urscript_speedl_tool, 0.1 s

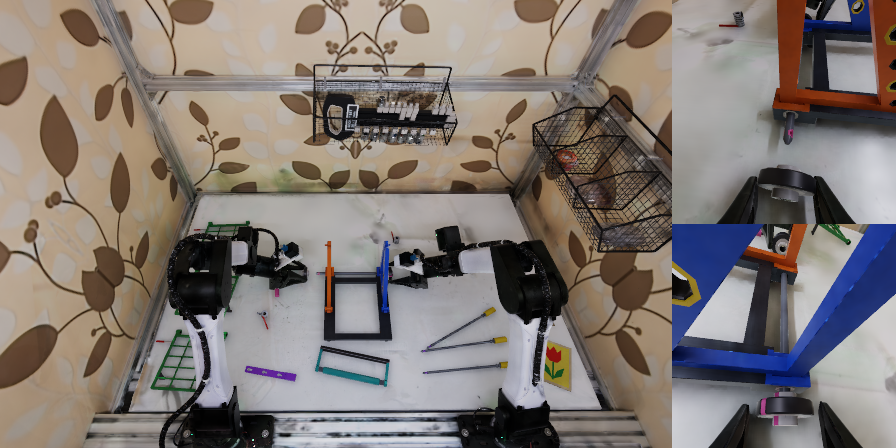R 163 874 532, -87 47 13, 1 -25 97, 48. L -102 872 530, 87 48 10, 12 -1 -99, 38. Camera 898, 0 77 63, 100 0 0

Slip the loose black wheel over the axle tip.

speedl(in_tool([-0.002, -0.004, -0.001, 0.00, 0.00, 0.00]), a=5) # right
rq_move(124) # right
speedl(in_tool([0.000, 0.000, 0.000, 0.00, 0.00, 0.00]), a=5) # left
rq_move(255) # left
